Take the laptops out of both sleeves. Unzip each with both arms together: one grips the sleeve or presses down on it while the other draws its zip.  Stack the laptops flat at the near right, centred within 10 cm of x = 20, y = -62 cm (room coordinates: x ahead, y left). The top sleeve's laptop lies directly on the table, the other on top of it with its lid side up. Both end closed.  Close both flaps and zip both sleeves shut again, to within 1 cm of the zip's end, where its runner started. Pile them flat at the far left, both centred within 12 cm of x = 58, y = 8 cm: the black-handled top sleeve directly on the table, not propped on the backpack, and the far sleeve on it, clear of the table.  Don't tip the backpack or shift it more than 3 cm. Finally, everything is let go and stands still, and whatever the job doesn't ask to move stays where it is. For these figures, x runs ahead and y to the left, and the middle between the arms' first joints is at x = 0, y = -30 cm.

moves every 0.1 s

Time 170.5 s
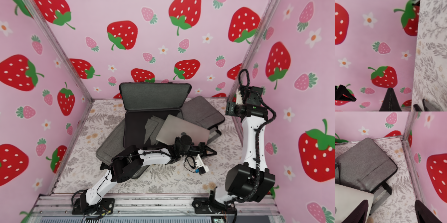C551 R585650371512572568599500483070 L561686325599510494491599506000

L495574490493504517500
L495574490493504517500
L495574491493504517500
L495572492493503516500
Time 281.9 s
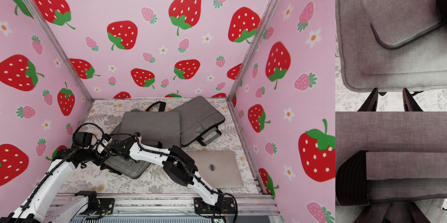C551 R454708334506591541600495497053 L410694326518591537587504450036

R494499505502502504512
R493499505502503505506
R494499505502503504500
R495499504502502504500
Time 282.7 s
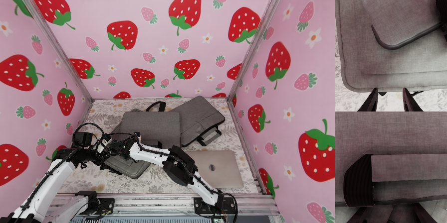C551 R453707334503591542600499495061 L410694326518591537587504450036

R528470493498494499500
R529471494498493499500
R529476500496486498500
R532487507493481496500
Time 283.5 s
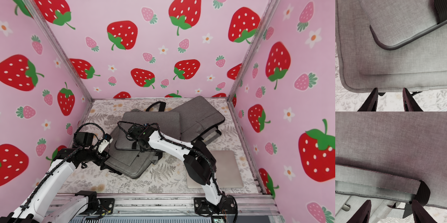C551 R472697341497595532598496521061 L413694326518591537586503450036

R513496519493474498500 L539501503500488500500
R510495523493475499500 L537502508501482500500
R507494529493476499500 L535503512501477500500
R507497532493476499500 L534502515503475500500
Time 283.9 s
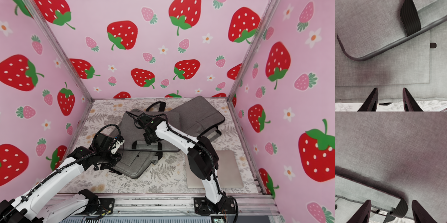C551 R476693352491596527592498539061 L428695324515592535589503454036

R507506533491477496500 L534502518504473499500
R508511531490477495500 L533503519505472499500
R506510533489477495500 L533504520505472499500
R505510517491482496500 L520502516505478499500
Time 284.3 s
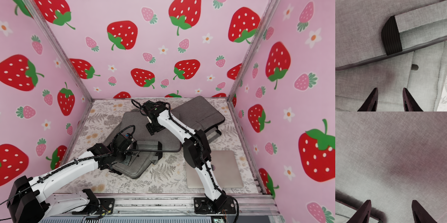C551 R478693367489597522584498554061 L441697327508592537596504471036

R504515502492487497500 L520504517505477499500
R504521488492491497500 L521506516505477499500
R499522488494493498500 L524509516504478500500
R498523491495495499500 L519514513504484500500
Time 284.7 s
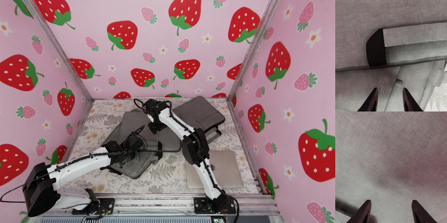C551 R480697367491598517581498559061 L449700330502592539599503488036

R497519494497496500500 L510514512504487500500
R495515496498496501500 L506514511504491501500
R495513496498497501500 L505513511503494501500
R495509497498497501500 L503509508503496502500
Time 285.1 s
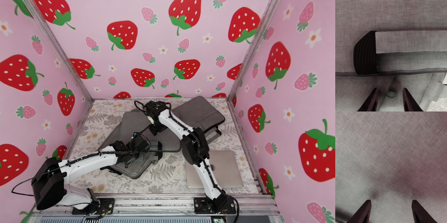C551 R480700367491598516580498559061 L452704332500592540600502495036

R496511496498497501500 L501505507503497502500
R497513494498497501500 L499503505503497502500
R498516493497497501500 L498503505503498502500
R498513493498497501500 L498503504502498503500
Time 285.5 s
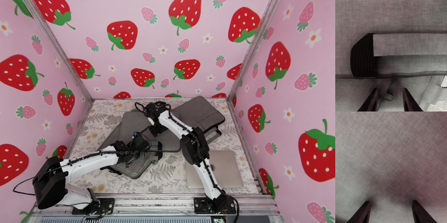C551 R481703367491598515580498559061 L452704332500591541600502496036

R497509494499497502500 L498503504502498503500
R498510494499497501500 L497503503502498503500
R498510494498497501500 L498502502
R498509494497497500500
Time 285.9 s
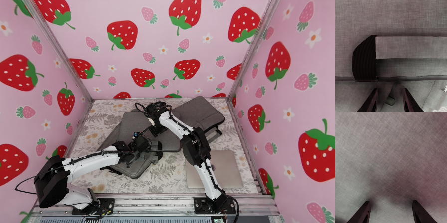C551 R481703367490598517580498560061 L452704333497590543600504498036

R498510494497497500500
R498510494497497500500
R498509494497497500500
R498509494497498500500
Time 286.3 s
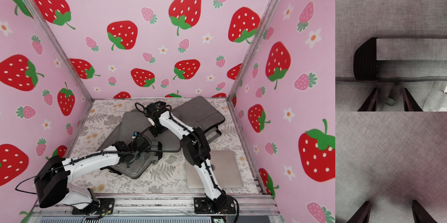C551 R481703367490598517580498560061 L452704333497590543600504499036

R498509494497498500500
R498509494497499500500
R498508494497499500500
R498508494497499500500
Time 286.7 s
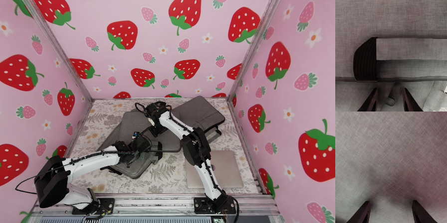C551 R481703367490598517579498561061 L452704333497590543600504498036

R498508494496499500500
R498508494496499500500
R498508494496499500500
R498508494496499500500
R498508494497499500500
R499508494497499499500
R499508494497499499500
R499508494497500499500
R499508494497500499500
R499508494497499499500
R500509494497499499500 L501503502
R500511493497500499500 L502505503
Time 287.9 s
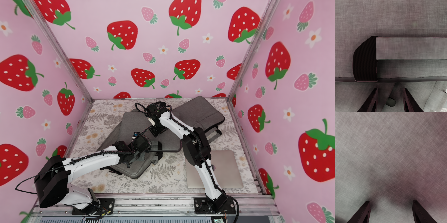C551 R480703367489598517579498561061 L452705333497590543600504498036

R500512493497500499500 L503507504499499500500
R501513492497500499500 L503507505
R501513492496500499500 L502505505
R501513492496500499500 L502503506
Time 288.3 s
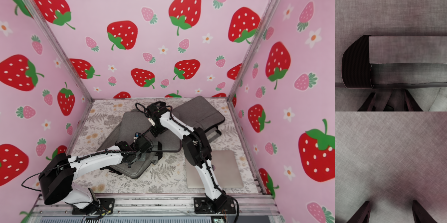C551 R480703367488598518579499561061 L452708334495591542600506498036

R501513492496499498500 L502503506
R501513492496499498500 L502502505
R501513492496499498500 L500502503
R501513492496499498500 L500500503
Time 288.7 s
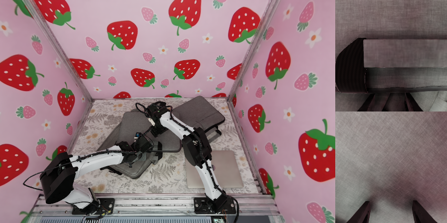C551 R480703367488598518579499561061 L453709335496590542600505498036

R501513492496500498500 L499500502
R501513492496500498500 L499500502
R501513492496500498500 L499500502
R501513492496500498500 L499500502
R501513492496499498500
R501513492496500498500
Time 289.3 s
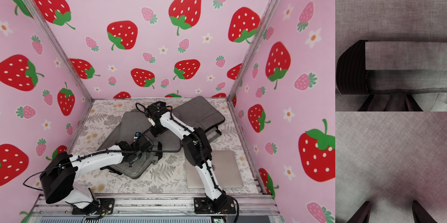C551 R480703367488598518579499561061 L453709335496591542600504499036

R501513492496500498500
R501513492496500498500
R501513492496500498500
R501513492496500498500
R501513492496499498500 L500499500501500500473
R501513492496499498500 L500499500501500500473
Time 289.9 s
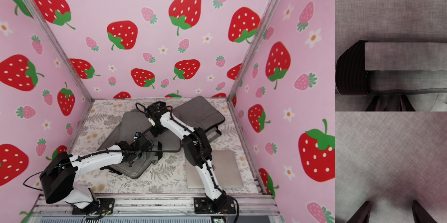C551 R480703367488598518579499561061 L453709335497591542600504499018

R501513492496500498500 L500500500500500500485
R501513492495500497500
R501513492495500497500 L489499500
R501513492496500497500 L479499500
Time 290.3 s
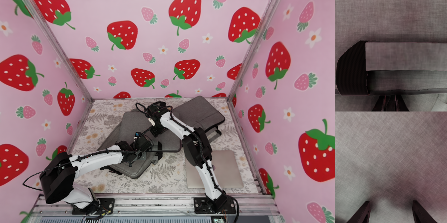C551 R480703367487598518579499561061 L452709335498591542600503499012

R501513492496500498500 L469499500500500500506
R501513493496500497500 L461499499
R504513493496500496500 L458500498500498502500
R508513493496500494500 L457499497500497503500
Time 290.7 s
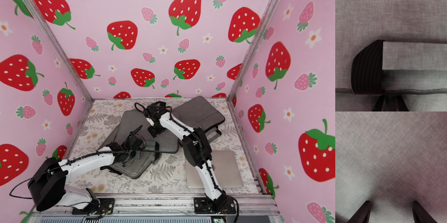C551 R477703366483597518578502562061 L444708336501590544600501496013

R511514494496501493500 L467499496499497503500
R513513495496502493500 L467499496499496503500
R514513496496502493500 L467499496498496503500
R514512496496502493500 L466499495499495503500
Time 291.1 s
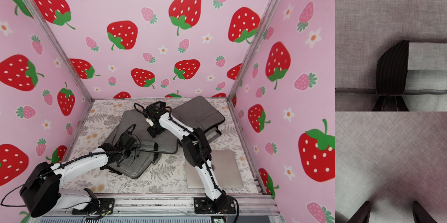C551 R477703366482597517578503563061 L438708337502590544600501494013

R514512496496502493500 L472499495499495503500
R514512496496502493500 L475499495499495503500
R514512496496502493500 L477499494498495503500
R514512496496502493500 L477499494498495503500
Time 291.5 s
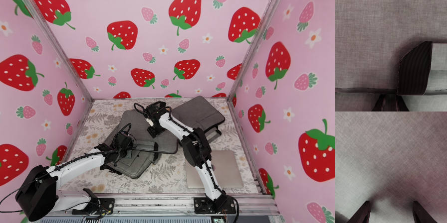C551 R477703366482597517578503563061 L434708337501590544600501495013

R514512496496502493500 L477499493498495503500
R514512496496502493500 L478499493499495503500
R514512496496502493500 L478499493499495502500
R514512496496502493500 L480499493499496502500
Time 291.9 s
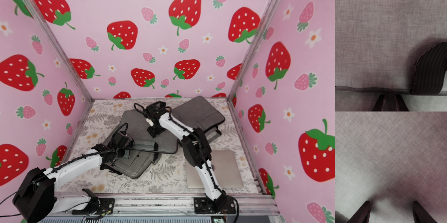C551 R477703366482597517578503563061 L431708337501590544600501496013

R514512496496502493500 L484499493498496502500
R514512496496502493500 L488500492498496502500
R514512496496502493500 L490500492498497502500
R514512496496502493500 L490500492498497502500
R514512496496502493500 L490500491497497502500
R514512496496502493500 L490500491497497502500
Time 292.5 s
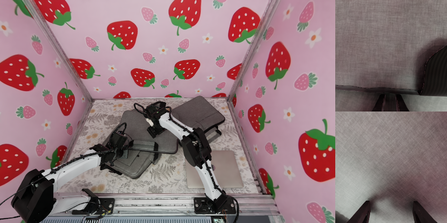C551 R477703366483597517578503563061 L428708337500590544600502497013

R514512496496502493500 L492499493498497501500
R514512496497502493500 L493500494498497501500
R513512497497502494500 L495500496
R513512498497503494500 L497500497
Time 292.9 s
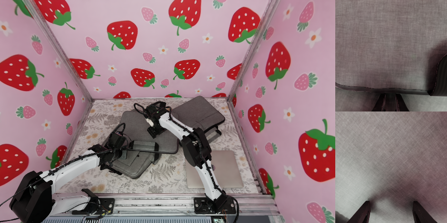C551 R477703365483597517577503564061 L427708336498590543600503498013

R513512498497503494500 L499500498
R512512498497503494500
R512512498497503494500
R512512498497503494500
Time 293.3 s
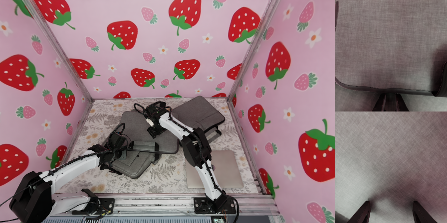C551 R477703365483597516577503564061 L426708336497590543600503500012

R512512498497503494500
R512512498497503494500
R512512498497503494500
R512512499497503494500
R512512499497503494500
R512512498497503494500
R510497499498502496524
R508482499499501498524
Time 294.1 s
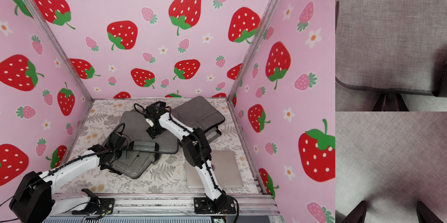C551 R477703364484597515577503564078 L426708335497590542600503500012

R507473500500501499513
R490472502505498504500
R473471507512495509500 L501500502
R457472512516494512500 L501500502
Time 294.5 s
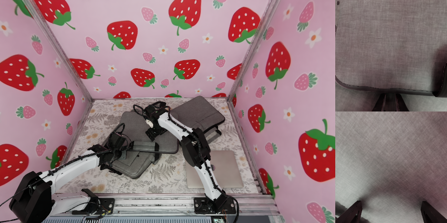C551 R477703362486598512576503565085 L426708335497591542600503501012

R446472512518492514500 L501500502
R446472513518493514500 L501500502
R447473517517495513500 L501500502
R447473521516497513500 L501500502
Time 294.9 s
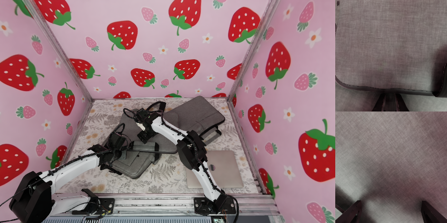C551 R463703360478596518569502572085 L426708335497591542600503501012

R448473521515498513500
R461478519513499511500
R476483517511501509500
R486488517509502507500
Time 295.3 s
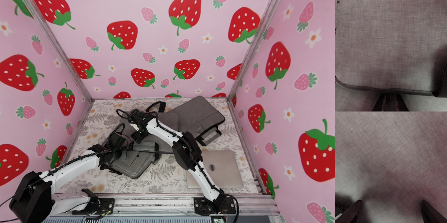C551 R454703361472593522566502575085 L426708335497591542600503501012

R489494517508503506500
R492498515508503505500
R494502513507503504500
R498506510506503503500
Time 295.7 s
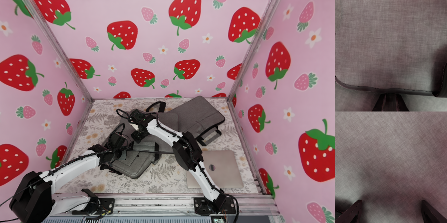C551 R452703362469592525566502575085 L426708335497591542600503501012

R500510508505503503500
R500509507505503502500
R500509507503503501500
R500509508502503499500 L492499501500502500500
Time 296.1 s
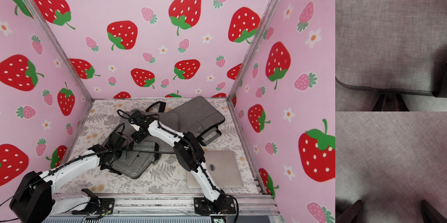C551 R452703362466590527566502575085 L426708335497591542600503500012

R500509507502503499500 L485499500500503501500
R500509507502503499500 L484499500500503500500
R501510506502502498500 L483499498
R502510505501502498500 L483499497
